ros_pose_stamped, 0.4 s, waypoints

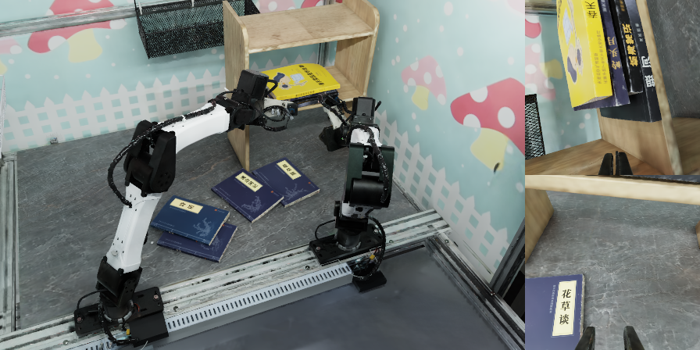R 287 -368 161, 83 12 -54, 14 -99 -1, 20. L 366 -191 269, 75 -52 -41, -36 20 -91, 0. Camera -726 236 1018, 70 -28 -66, -36 -93 1
right_pose: {position: {x: 0.2871, y: -0.3681, z: 0.1614}, orientation: {x: -0.876, y: -0.060, z: -0.478, w: 0.038}}
right_gripper: {position: 0.0205}
left_pose: {position: {x: 0.3661, y: -0.1907, z: 0.2692}, orientation: {x: -0.404, y: 0.736, z: -0.485, w: 0.245}}
left_gripper: {position: 0.0000}

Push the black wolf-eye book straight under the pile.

right_pose: {position: {x: 0.2871, y: -0.3681, z: 0.1614}, orientation: {x: -0.876, y: -0.059, z: -0.477, w: 0.038}}
right_gripper: {position: 0.0204}
left_pose: {position: {x: 0.3844, y: -0.1884, z: 0.2156}, orientation: {x: -0.427, y: 0.763, z: -0.421, w: 0.240}}
left_gripper: {position: 0.0003}
